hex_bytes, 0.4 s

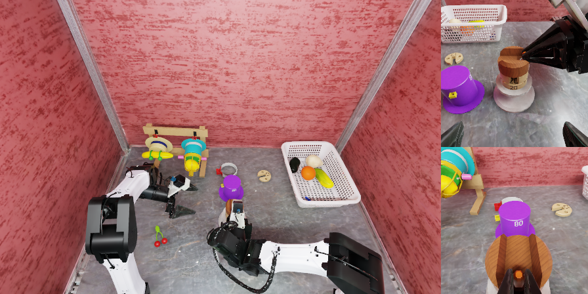R 64 744 386, 3 31 95, 100 0 -3, 8. L -90 717 420, 94 35 -1, -1 0 -100, 88. Camera 888, 1 72 69, 100 -2 0

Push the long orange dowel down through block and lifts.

7FD8097FE80780A7ECBE6800800800800800800086
